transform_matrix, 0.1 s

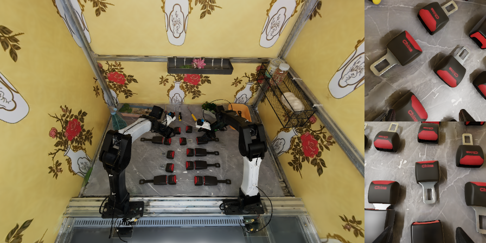R 402 -118 89, -5 72 -69, 100 1 -6, 65. L 414 77 98, 23 -51 -83, -66 -71 25, 66. Camera -137 26 899, 63 -3 -78, -3 -100 1
right matrix: 0.037 0.998 -0.046 0.402 0.693 0.007 0.721 -0.118 0.720 -0.059 -0.692 0.089; gripper: 0.065
left matrix: 0.716 -0.658 0.232 0.414 -0.487 -0.709 -0.509 0.077 0.500 0.251 -0.829 0.098; gripper: 0.066

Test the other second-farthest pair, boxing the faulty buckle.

right matrix: -0.036 0.997 -0.062 0.406 0.649 0.070 0.757 -0.121 0.760 -0.013 -0.650 0.092; gripper: 0.066
left matrix: 0.481 -0.863 0.154 0.402 -0.632 -0.463 -0.622 0.034 0.608 0.201 -0.768 0.100; gripper: 0.067
